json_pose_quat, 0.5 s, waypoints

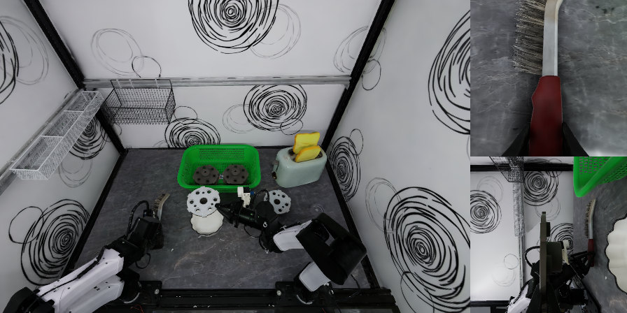R 240 1 182, 35 93 1, -1 2 -100, 6. L 200 272 15, 57 8 -82, 14 -99 -1, 31. Camera -148 -69 882, 67 1 -74, 0 -100 -1
{"right": {"position": [0.240, 0.001, 0.182], "rotation": [0.700, -0.691, 0.132, -0.123], "gripper": 0.006}, "left": {"position": [0.200, 0.272, 0.015], "rotation": [0.024, -0.951, -0.063, -0.301], "gripper": 0.031}}

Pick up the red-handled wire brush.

{"right": {"position": [0.241, 0.001, 0.183], "rotation": [0.701, -0.690, 0.132, -0.124], "gripper": 0.000}, "left": {"position": [0.200, 0.226, 0.126], "rotation": [-0.209, -0.903, -0.138, -0.349], "gripper": 0.000}}
